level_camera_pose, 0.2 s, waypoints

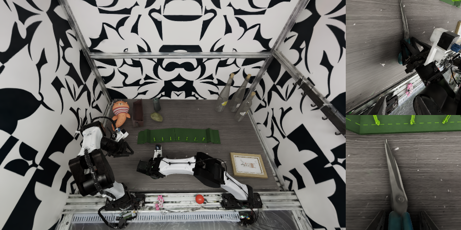R -71 891 347, 2 77 64, 100 -2 -1, 41. L -224 747 327, 66 75 -2, 75 -66 0, 34. Camera 905, 1 78 62, 100 -1 0
R482723337502577564600498499041 L444687332566575498575434500034

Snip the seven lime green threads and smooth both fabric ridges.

R481717337499577564600502499042 L444687332566575498575434500033
